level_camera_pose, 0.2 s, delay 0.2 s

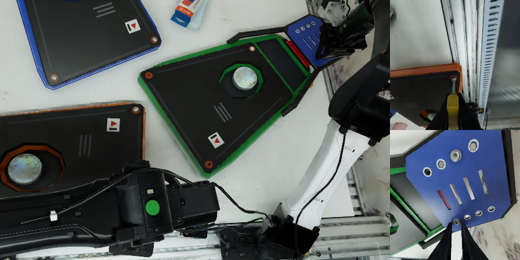R 451 636 479, -2 100 7, 99 1 16, 18. L 8 619 57, -3 100 1, -9 0 -100, 11. Camera 735, 18 92 36, 98 -19 0
R613659370498600507599501516018 L502655264497600501491500400011

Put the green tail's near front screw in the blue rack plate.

R609652372498599511598500519028 L501654264496600499576503435000
